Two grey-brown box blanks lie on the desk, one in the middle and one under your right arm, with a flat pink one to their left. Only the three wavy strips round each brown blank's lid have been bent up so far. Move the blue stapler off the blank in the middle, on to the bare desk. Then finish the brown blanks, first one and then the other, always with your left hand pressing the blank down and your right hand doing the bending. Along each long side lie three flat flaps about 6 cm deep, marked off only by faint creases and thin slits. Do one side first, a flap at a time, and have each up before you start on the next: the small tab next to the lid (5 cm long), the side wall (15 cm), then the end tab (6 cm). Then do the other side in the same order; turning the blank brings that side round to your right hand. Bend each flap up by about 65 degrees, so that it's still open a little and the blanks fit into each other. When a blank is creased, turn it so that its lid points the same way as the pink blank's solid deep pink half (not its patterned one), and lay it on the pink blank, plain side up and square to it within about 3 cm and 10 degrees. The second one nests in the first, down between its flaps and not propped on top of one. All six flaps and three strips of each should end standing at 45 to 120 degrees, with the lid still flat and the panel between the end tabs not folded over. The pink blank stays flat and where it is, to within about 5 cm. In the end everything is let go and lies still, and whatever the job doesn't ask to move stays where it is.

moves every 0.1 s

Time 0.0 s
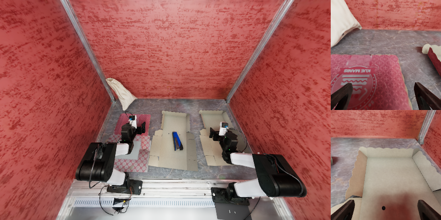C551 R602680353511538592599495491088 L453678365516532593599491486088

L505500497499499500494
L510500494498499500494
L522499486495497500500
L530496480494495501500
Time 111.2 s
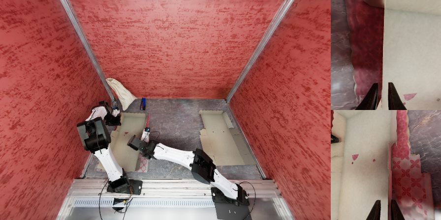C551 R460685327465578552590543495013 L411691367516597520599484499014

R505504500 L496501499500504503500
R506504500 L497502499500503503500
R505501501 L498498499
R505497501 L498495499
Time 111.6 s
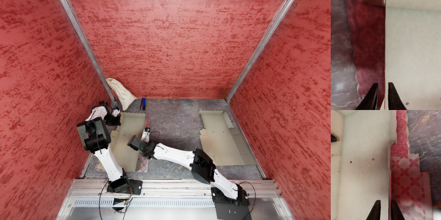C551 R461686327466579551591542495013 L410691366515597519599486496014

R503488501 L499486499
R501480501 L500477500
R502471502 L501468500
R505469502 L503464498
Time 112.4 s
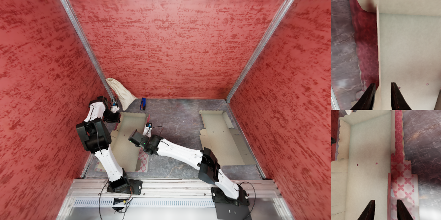C551 R467673328468580551592540496038 L412680366515598517599486495025

R549484517501500494518 L517470489500497502509
R533490512501499496500 L511476491501496501500
R530492512502499495500 L511479491501496502500
R532495512502498493500 L512482489500496502500
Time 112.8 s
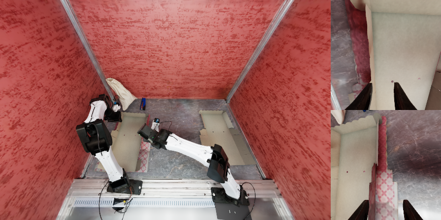C551 R480670333473582551594534495047 L416675364513598516599487495030

R541496514502498491500 L515483487499496502500
R535493513502498493500 L514485487499496501500
R538492516502499493500 L514486487499496501500
R539493515502499492500 L514487486499495501500
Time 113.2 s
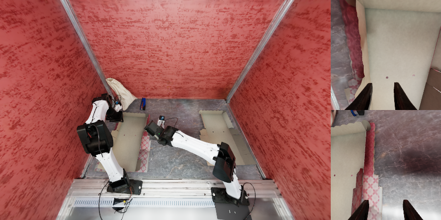C551 R490670338479583552596526497047 L420673362512598514599489497030

R544497515502498489500 L517488485499496501500
R537497512502498491500 L514488486500496501500
R539498513502498490500 L514488486500496502500
R542499513502499489500 L514489486500495502500
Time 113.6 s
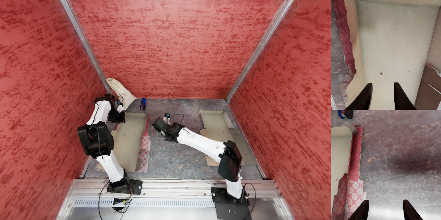C551 R501670342485584552598518498047 L424672360511599512599490498030

R547499516502499488500 L516490486499495502500
R540498514503500490500 L513490488500496501500
R541498514503499490500 L512491487500496501500
R542498514503499489500 L513492485499495502500
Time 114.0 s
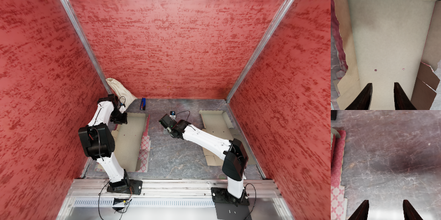C551 R512671346492585552599510498047 L428672358510599511600490499030

R546499516503499488500 L516491484499495502500
R539497516504499490500 L514491487500496502500
R540498516504499490500 L512492487500496502500
R540498516504499490500 L512493486500495502500
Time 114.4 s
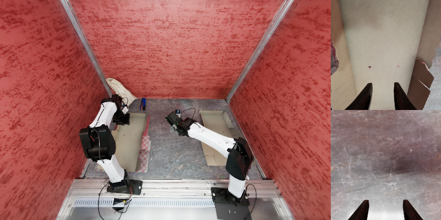C551 R525672351501585552600499500047 L433671355508599509600492500030

R544499518504499489500 L514493485499495502500
R537497516504499491500 L512493487500496501500
R538498516504499490500 L512492487500495501500
R538499516505499490500 L512494485499495501500
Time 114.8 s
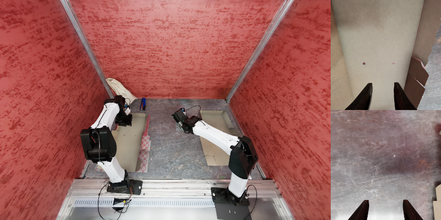C551 R535673355508585552600491500047 L437671353507599508600493501030

R544500518505499489500 L515494484499495502500
R538499516504499491500 L513494486500496502500
R538499517505499490500 L512494486500495502500
R537499517505499490500 L511494486500495502500
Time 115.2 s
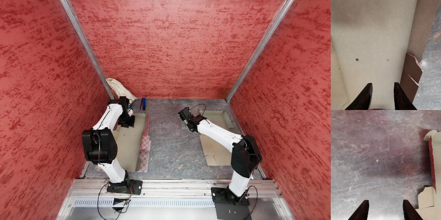C551 R548675361516583553598481502047 L442672350505600506600494502030

R542502517505499489500 L513495485499495502500
R536500515504499491500 L511495486499495501500
R537501515504499490500 L511495485499495501500
R537502516505499490500 L511496484499495502500
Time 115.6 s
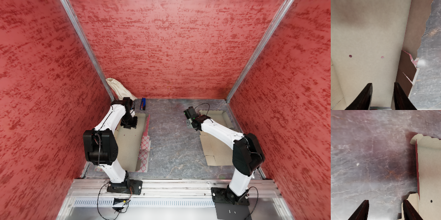C551 R559678365522581554596472503047 L446672348505600504600495504030

R542505517505499489500 L513496483499495502500
R536504514504499490500 L511495485500496502500
R535506514505499491500 L509495486500495502500
R533511514505499492500 L508495486500495502500
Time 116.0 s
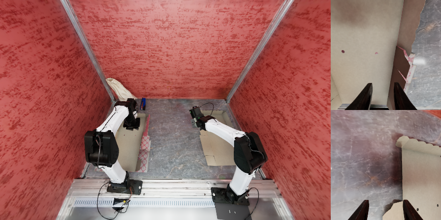C551 R570681369529578556593464503047 L451673345503600502600497504030

R536518513504499492500 L509496486499495502500
R527512511503500494500 L505495488500496501500
R523515510503500495500 L502495489500496501500
R517519508502500496500 L500495490500496501500
